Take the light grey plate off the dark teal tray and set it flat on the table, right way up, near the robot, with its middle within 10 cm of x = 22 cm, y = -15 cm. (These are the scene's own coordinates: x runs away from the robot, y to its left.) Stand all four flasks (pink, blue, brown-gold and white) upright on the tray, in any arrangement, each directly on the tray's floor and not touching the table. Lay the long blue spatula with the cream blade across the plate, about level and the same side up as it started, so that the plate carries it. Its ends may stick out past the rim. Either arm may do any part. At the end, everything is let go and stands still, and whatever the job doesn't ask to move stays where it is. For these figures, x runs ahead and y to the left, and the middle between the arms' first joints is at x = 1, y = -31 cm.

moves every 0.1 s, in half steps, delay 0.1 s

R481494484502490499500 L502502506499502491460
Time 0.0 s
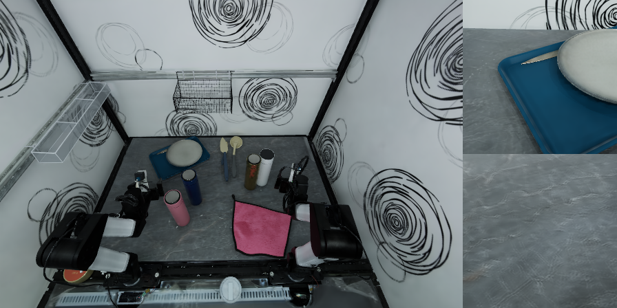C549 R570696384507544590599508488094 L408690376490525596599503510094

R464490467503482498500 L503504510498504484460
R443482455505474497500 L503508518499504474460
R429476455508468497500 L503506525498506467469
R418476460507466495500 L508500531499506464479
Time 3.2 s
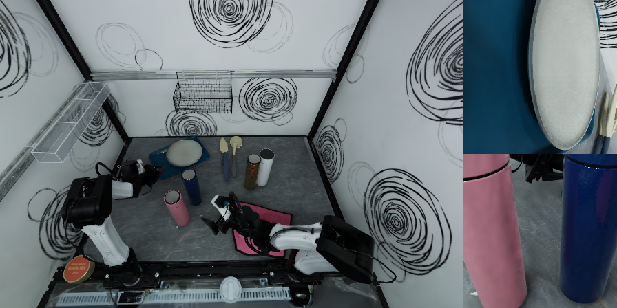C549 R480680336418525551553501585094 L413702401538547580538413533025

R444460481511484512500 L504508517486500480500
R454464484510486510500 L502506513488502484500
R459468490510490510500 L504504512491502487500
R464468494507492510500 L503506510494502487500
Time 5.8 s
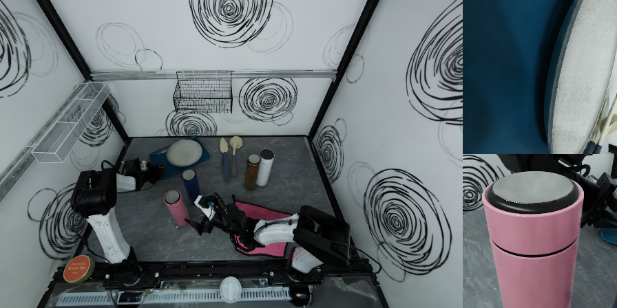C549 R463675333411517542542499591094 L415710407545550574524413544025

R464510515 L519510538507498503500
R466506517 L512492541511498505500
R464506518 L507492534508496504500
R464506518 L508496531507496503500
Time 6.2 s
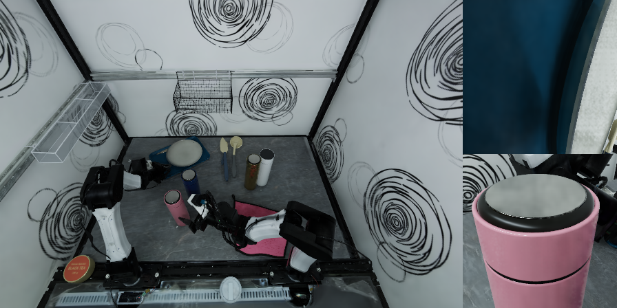C549 R457676336411517541542500591094 L419714412547549573524413543025

R464508518 L509498530504496502500
R467510516 L511498529504496502500
R479508512 L505496521502496503500
R483508510 L504498517502494503500
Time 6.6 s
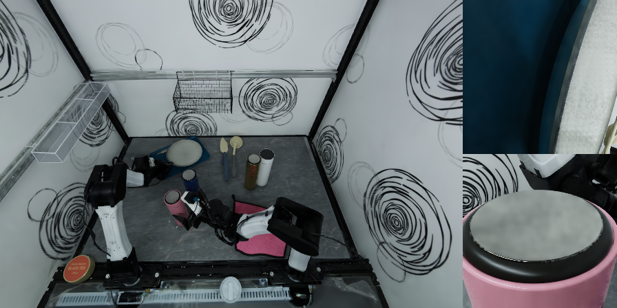C549 R451677339410517541542500591094 L421714417547548574524412542025

R483508510 L503502515501494504500
R481510511 L503504515
R485512510 L503504515
R489512508 L502504513
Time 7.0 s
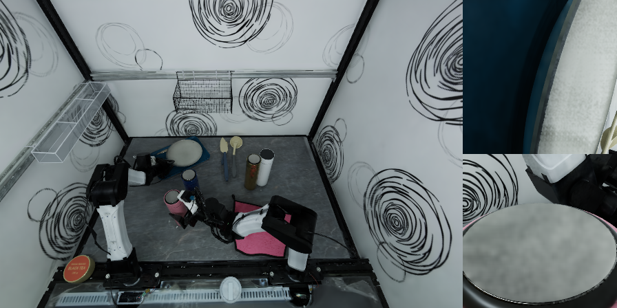C549 R448677340410516541542500591094 L422713419546548575524412541025

R487510509 L502506513
R485510510 L505508514
R487512509 L504508512
R495512506 L501506509
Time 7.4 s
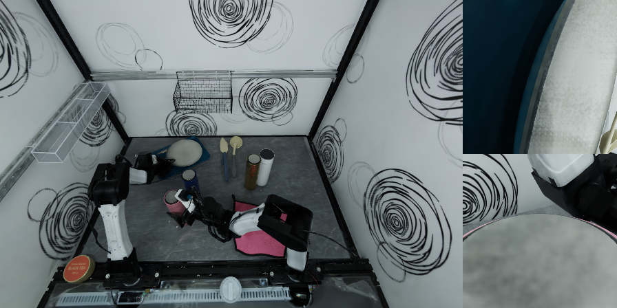C549 R445677341410516541542500591094 L423713421546548575524412541025

R500512503 L501504504
R502512503 L498502504
R502510503 L498502504
R502510503
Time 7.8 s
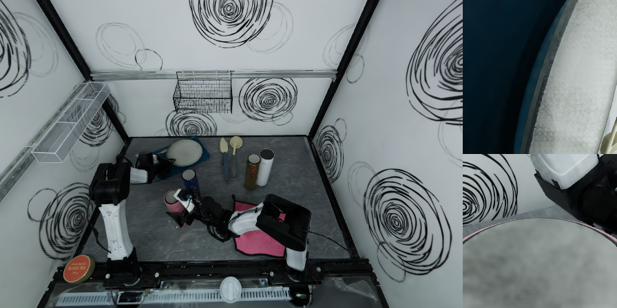C549 R445678341410516541542500591094 L423713421545548575524412542025

R502510503
R501510502
R501508502
R501506502
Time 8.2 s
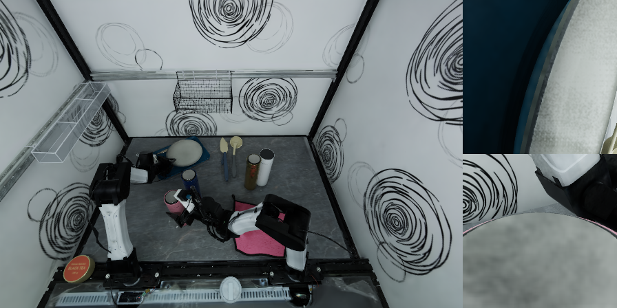C549 R444678341410516541542500591094 L423713422544549575525413542025

hold
hold
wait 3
R501502502500500500460 L502500499502502499475
R501502502500500500460 L502500499502502499475
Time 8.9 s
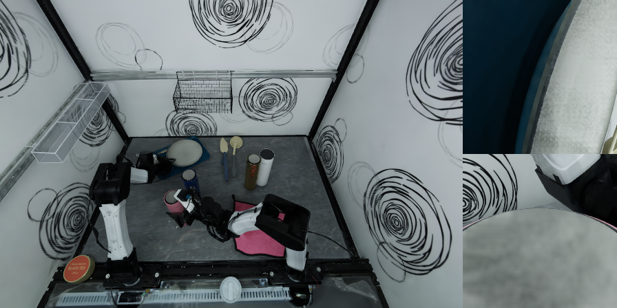C549 R444679341410517541542500591085 L423714422544549575525413542016

R501500502500500500460 L500496500502502499492
R501500502500500500460 L500502497499500498493
R501502502500500500460 L500502497499500498493
R501500502500500500460
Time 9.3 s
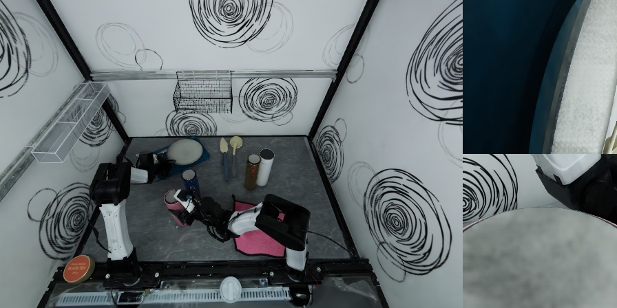C549 R444679341410517541542500591064 L423713422544548576525412541008

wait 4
R500476497 L500478497505500497493
R500450497 L500454497510502493493
R513430498500502500490 L499436488511502492493
R528412498 L498416484513504494493
R549404500503508508490 L489412464514506495493
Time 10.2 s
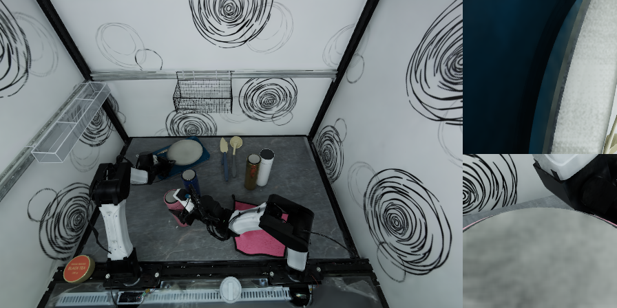C549 R445678341411522541542500591064 L423713420545548575523412542008

R564402501506512513490 L478410452515508497493
R583416510508516514490 L471414445519510499493
R590432517506520513490 L468416444523514501493
R590442527505520511490 L472420446527516503493
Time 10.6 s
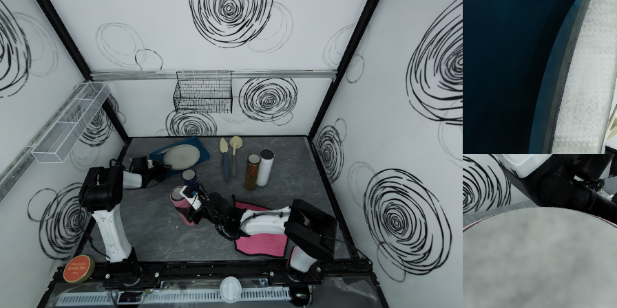C549 R457670340414524545546499589064 L419711408547551572520414548008

R585442533506520513490 L476422446528518505493
R580442544508520514490 L478424445530520504493
R575444550509518516490 L478424445530520504493
R566446559508516514490 L478426445530522504493
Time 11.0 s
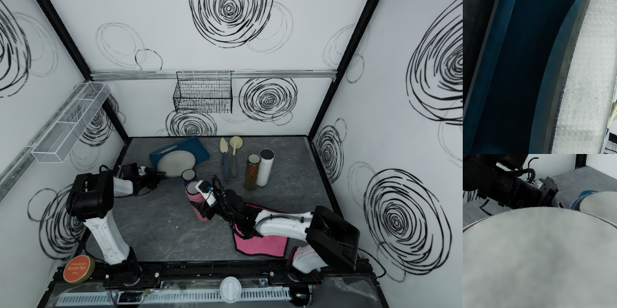C549 R468669346419525553555499584064 L414710398549551570520415548008

R558448562508514514490 L478428445531522505493
R544446565510510515490 L481430442531522505493
R534446564512508516490 L483434438528522505493
R518442570513506515490 L485438434525524504493
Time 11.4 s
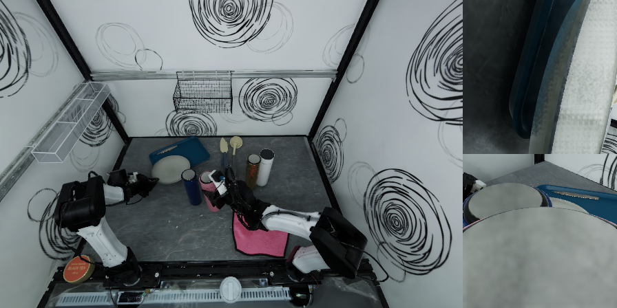C549 R479669358426526562564499577064 L409708387551550570522414546008

R504440578513506515490 L487442433525524504493
R489430584517506517490 L492446430524524503493
R480424586518508519490 L497452424523524501493
R474424585520508518490 L502456423523524501493
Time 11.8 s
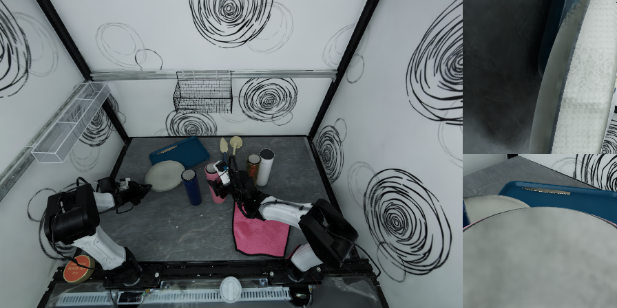C549 R482672370431529567569500572064 L404706376553550569524414544008

R470422585520510518490 L505458420522524499493
R469420588520512518490 L506460419522526499493
R468418589520512518490 L510460417520526498493
R469422591520516518490 L516462415519528496493
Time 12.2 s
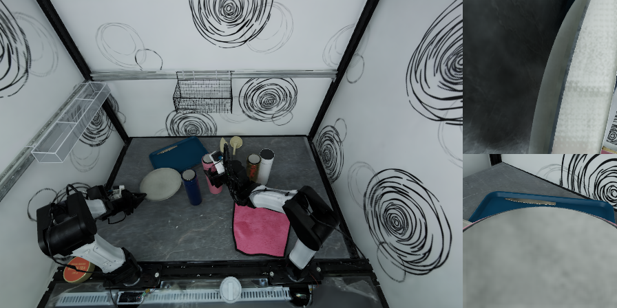C549 R477671383434528570572500569064 L400706364555551566528414543008

R469428591519516516490 L523464415518530494493
R468434589516518516490 L529464420519532492493
R469436588515518514490 L528458429520532491493
R468436586514518512490 L527458434521532488493
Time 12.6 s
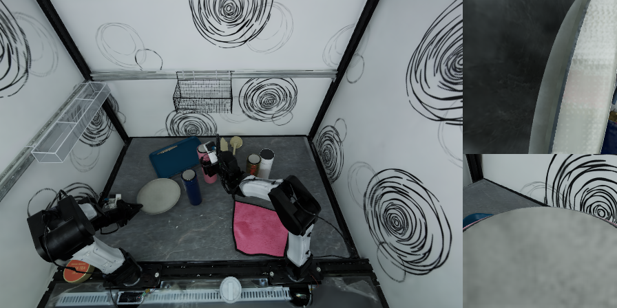C549 R470670398438525575577498564064 L400707349561553559535415540008

R468436586512520514490 L530460432518532484493
R468438586512520514490 L541462427517536483493
R469444584512520514490 L548464422514540482493
R467448582512520514490 L556468426511544485493
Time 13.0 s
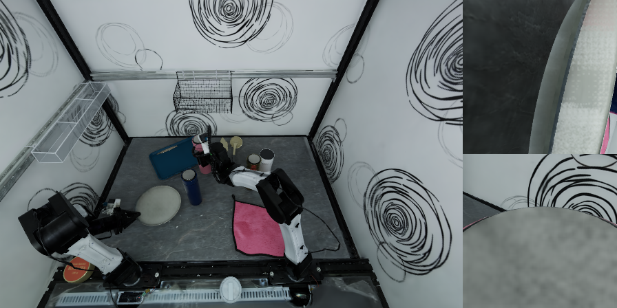C549 R464669409444524579581497559064 L401707340570550551539413531008

R466452580509520513490 L562470432507548485493
R466452580509520513490 L567470443504550485493
R468454579509520513490 L571470452501550484493
R468462576509520513490 L577474460497550482493
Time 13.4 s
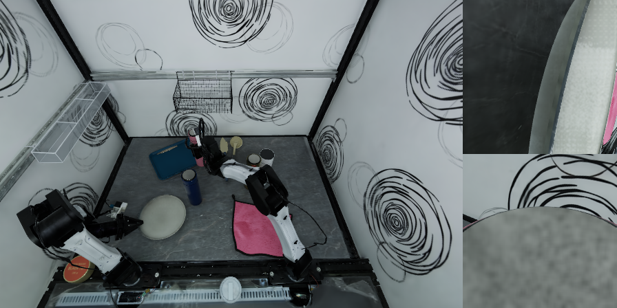C549 R458671422450523584586497552064 L407708332580549535546413517008

R471468570509520513490 L576476466494544482493
R482468547508516511490 L558474471492530481493
R490476531508512511490 L545480478492518481493
R492476520511510512490 L536486482490512483493
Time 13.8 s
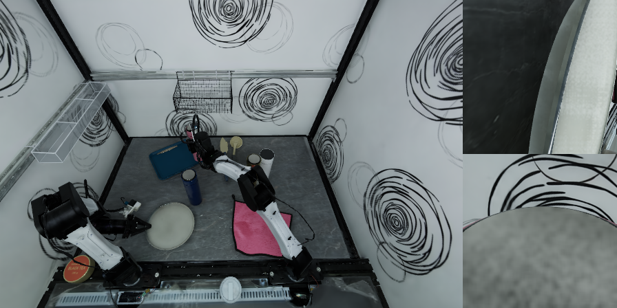C549 R454675433457524587589496545064 L415711329586549516549413505008

R489470520512508514490 L533492484490510483493
R489474515512506514490 L530488486490508485493
R490478510509504513490 L522488487491502487493
R492476506509504513490 L519486489492500489493
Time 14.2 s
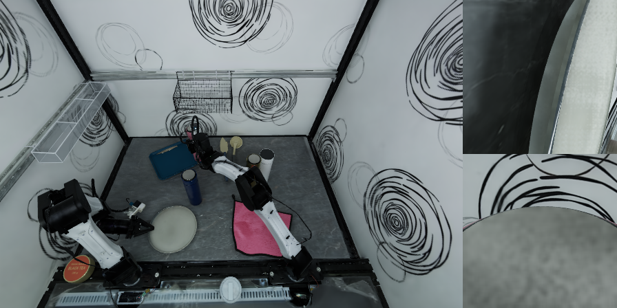C549 R453677435459523588590496543064 L417714328587548510548413503008

R492480503509504513490 L518490487490498490493
R492486503508502511490 L518494487491498491493
R494494502507502510490 L516498488491498494493
R493498500507502510490 L514502488492500496493
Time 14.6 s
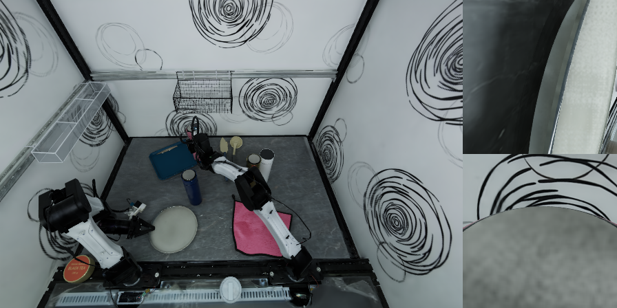C549 R453677436460521589591497542064 L418714328587548511548412504008

R493500500506502508490 L512504489493500497493
R494500499506502508490 L511502487493502497493
R494500499503502508490 L508500487493502497493
R496500498502502506490 L506498488493502497493
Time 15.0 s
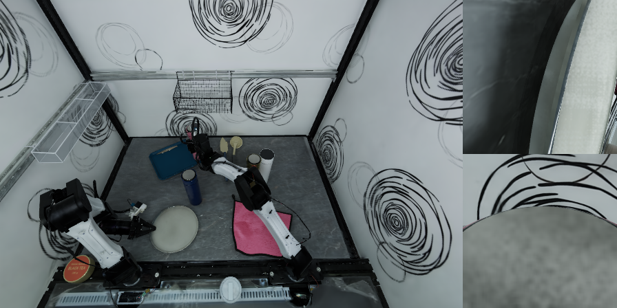C549 R453677436460519590591498542064 L419715328588547512547412505008

R496500498502502506490 L506498488492502499493
R495500496502500506490 L507498485493504500493
R495500496502500506490 L506498488493504500493
R495500496 L505498487494504499493
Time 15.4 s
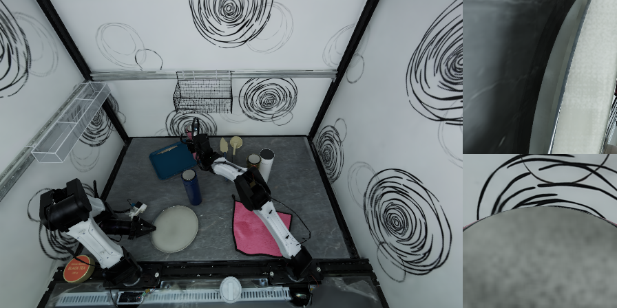C549 R453678436460518590591498541064 L419715328588547512546412505008

R495500496 L505498489494504499493
R496498498 L505498489
R496500498 L505498489
R496500498 L503496490
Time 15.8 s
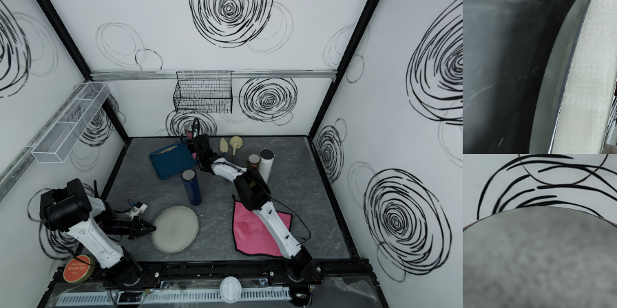C549 R453678436460517590591499541064 L419715328588546511546411506008

R496500498 L503496490
L503496493
L501498494
L501498494
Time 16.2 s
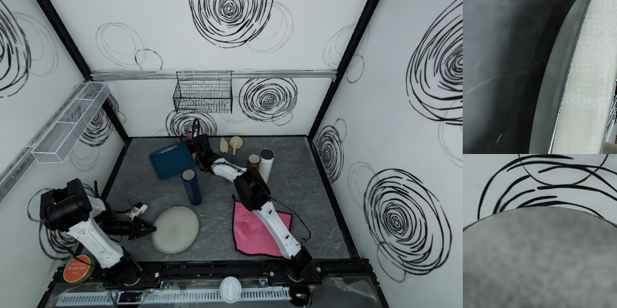C549 R453678436460517590591499541064 L419715328588546510546411506008

L500498497
hold
hold
hold
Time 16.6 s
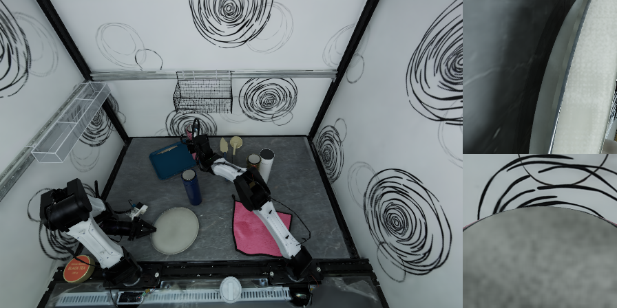C549 R453678436460517590591499541064 L420715327588546509546411507008

hold
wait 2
R500500500500500500521 L500498503500498500517
R500500500500500500521 L500498503500498500517
R501498502502500499519 L501498504502498499514
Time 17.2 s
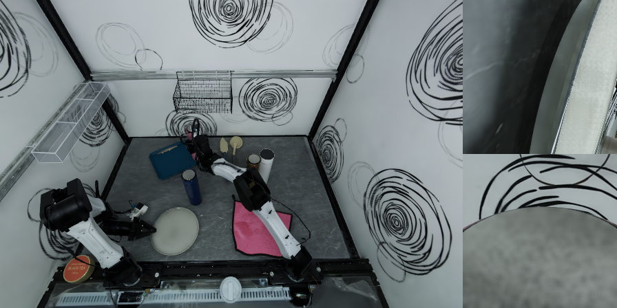C549 R452678436460517590591500541074 L419715326588547507547412507016

R504500502 L501496509504496499500
R506502505 L500498510506496498500
R506502505 L501498509506496498500
R514500488 L477494506506496498500
R520498473 L453492504504496499500
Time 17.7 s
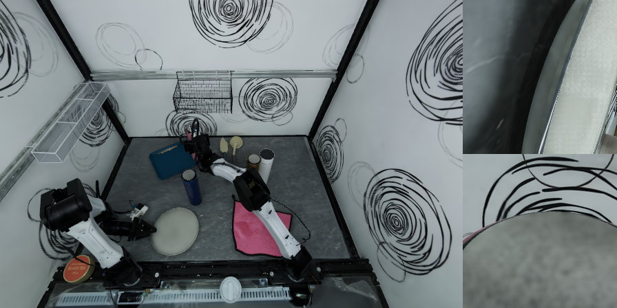C549 R452678435459516590591500541084 L420715326588547507547412508024

R528490456 L440484501506498498500
R526444447505502504500 L438478495506502501500
R523400447513502511500 L469458498517508503500
R522386448515502514500 L494442502527510503500
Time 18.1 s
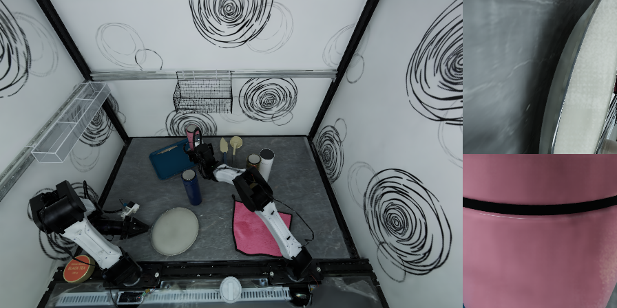C549 R456690428460526588591497542084 L411713328587547513547412507024

R535410460506504508500 L516434513539508507500
R550444474497506502500 L527432525547506508500
R558472486485510496500 L541436530549504507500
R562492488477510492500 L544440535552502507500
